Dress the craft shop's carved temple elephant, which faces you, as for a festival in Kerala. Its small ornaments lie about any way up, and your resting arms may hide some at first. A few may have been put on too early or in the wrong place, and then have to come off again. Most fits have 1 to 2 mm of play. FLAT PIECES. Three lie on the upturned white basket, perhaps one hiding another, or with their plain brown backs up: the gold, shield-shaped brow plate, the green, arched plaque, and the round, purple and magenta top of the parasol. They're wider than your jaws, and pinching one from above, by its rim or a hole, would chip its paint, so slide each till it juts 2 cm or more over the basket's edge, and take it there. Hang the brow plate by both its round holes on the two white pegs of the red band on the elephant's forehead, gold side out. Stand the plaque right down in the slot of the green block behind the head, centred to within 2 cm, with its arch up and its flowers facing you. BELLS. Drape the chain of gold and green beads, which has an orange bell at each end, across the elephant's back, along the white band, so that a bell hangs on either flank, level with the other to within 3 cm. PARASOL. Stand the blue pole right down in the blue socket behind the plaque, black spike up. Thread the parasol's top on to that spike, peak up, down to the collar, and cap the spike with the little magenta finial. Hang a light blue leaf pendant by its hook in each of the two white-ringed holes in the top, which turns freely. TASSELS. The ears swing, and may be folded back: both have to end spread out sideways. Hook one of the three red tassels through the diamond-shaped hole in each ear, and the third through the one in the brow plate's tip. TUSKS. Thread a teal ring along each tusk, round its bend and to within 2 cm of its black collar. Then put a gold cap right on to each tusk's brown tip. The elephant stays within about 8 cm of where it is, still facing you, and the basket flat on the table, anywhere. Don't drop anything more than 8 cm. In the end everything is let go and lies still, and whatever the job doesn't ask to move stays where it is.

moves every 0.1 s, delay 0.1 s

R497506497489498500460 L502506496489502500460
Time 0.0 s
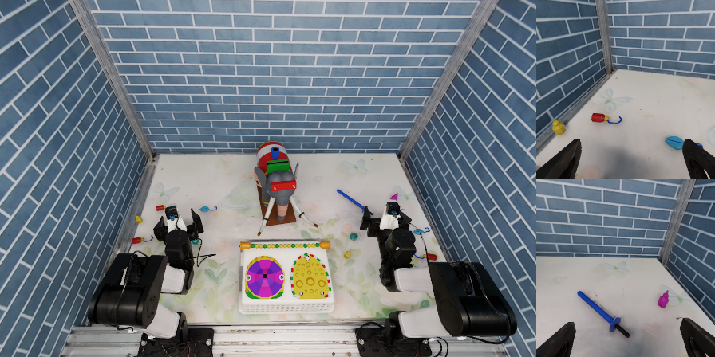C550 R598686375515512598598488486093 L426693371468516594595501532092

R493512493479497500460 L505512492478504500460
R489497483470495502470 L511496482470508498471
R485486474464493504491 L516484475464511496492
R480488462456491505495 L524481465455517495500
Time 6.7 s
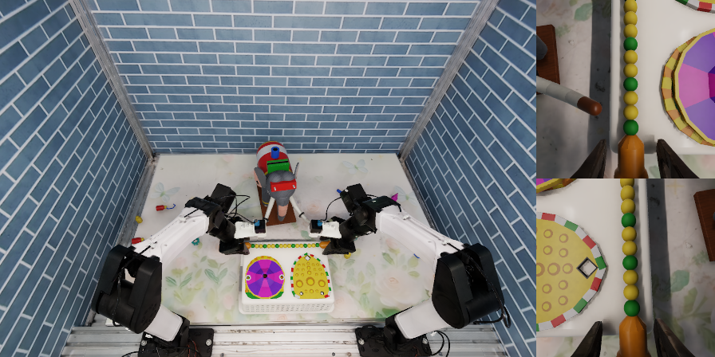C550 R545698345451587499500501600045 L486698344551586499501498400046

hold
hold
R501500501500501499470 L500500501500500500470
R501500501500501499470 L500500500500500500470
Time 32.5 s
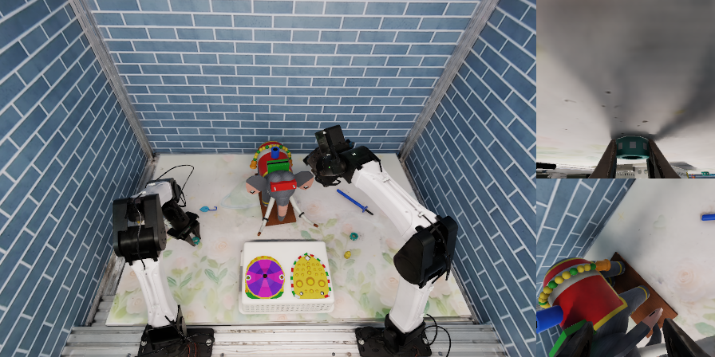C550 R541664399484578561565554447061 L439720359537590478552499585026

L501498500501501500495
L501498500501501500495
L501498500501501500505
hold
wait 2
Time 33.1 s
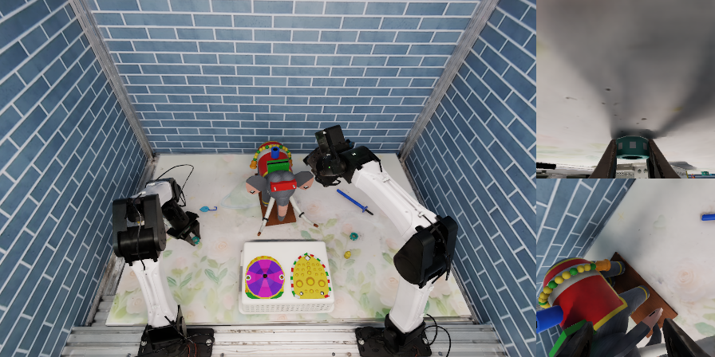C550 R541664399484578561565554447061 L439719359537591479552498585026

hold
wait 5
R511504484489500502481 L499482500
R523510468477500503481 L499464500500501501500
R536516456469502506489 L504461497504509505500
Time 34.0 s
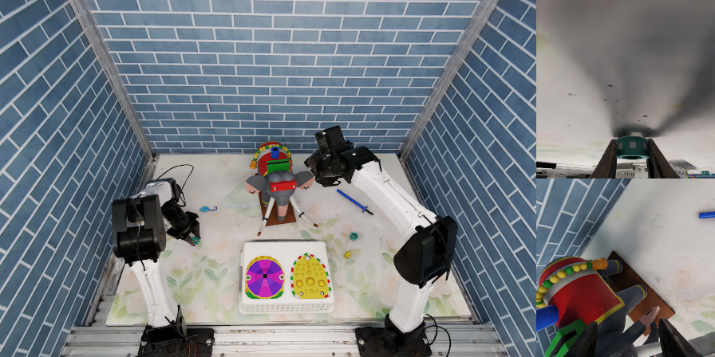C550 R543667396484583554566549443043 L439717359537591479552499585026

R546517453467505509500 L509466494508517509500
R545531455468508511500 L522474490514527514500
R541539458470509513500 L532479491520534517500
R535548463473510514500 L542477491526541519500
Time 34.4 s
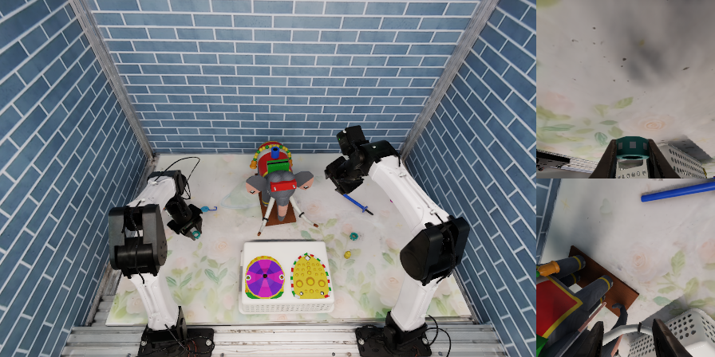C550 R560675385483594529556534424043 L446706356522596485571494570026

R532552470476511515500 L547471495532544519500
R531558472476513516500 L551467496536545518500
R531561473477515517500 L554465498538544516500
R529554476479515517500 L556464497539542512500
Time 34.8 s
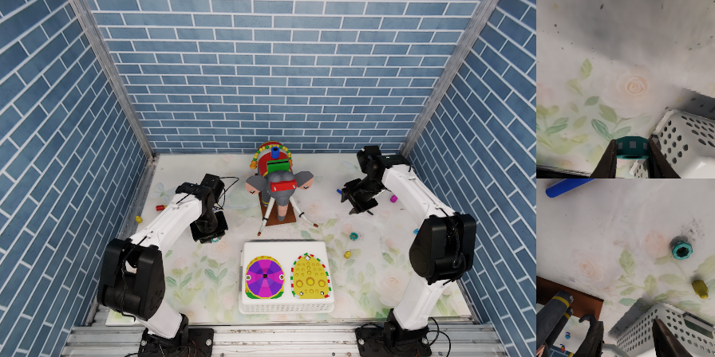C550 R574694374474596507539517410043 L465695348506599512597492524026

R526548478481514516500 L559463498540540509500
R519537483484512514500 L555465499537534505500
R514528484487510512500 L553466500534529501500
R509520487490507510500 L545476505527520498500
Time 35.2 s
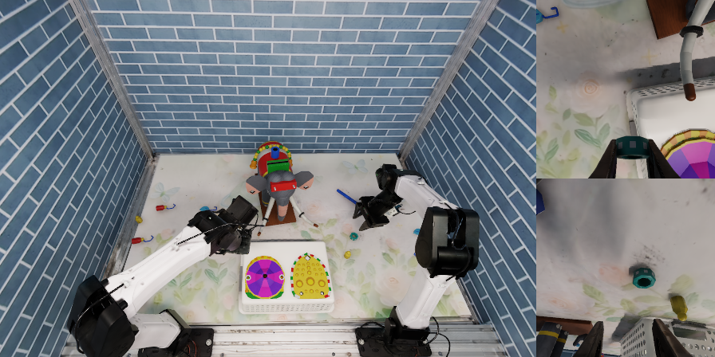C550 R584707368464593497523506403043 L483685340514590541597496477026

R506515488491505508500 L538485510521514496500
R501511491493503506500 L527500520513506497500
R497508493494501505500 L519510527507501497500
R495506493495500505500 L513513527504499498500
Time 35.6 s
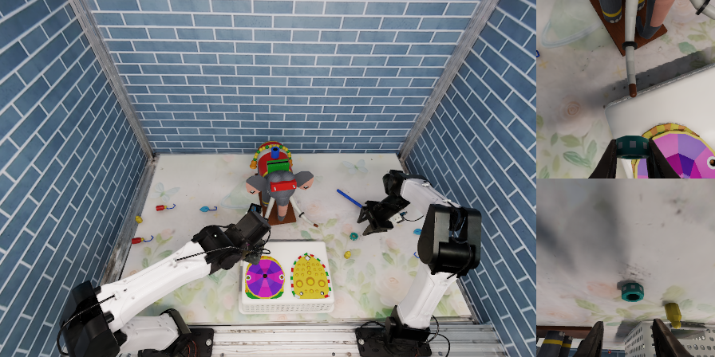C550 R586710367461592495518503402043 L491684340521584550593498465026

R495506494495500505500 L508514523502498500500
R495506494495500505500 L507507516
R496506494495500505500 L508501513503499498500
R497505494496500504500 L508500512503499497500
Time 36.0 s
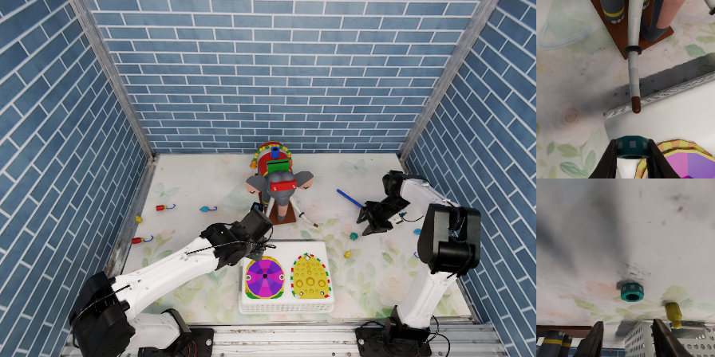C550 R586711366459591494518502402043 L491688343519585549594499466026

R498502495497500503500 L507500511503499498500
R498499496 L507500511503499498500
R499499497 L506500511503499498500
R500500498 L505500510502499498500
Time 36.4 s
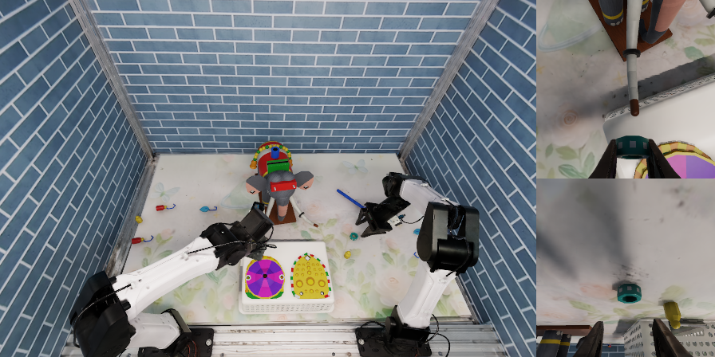C550 R585711365457590492518500402043 L492688344519584550594499466027

L504499507
L502499504
L502498501
hold
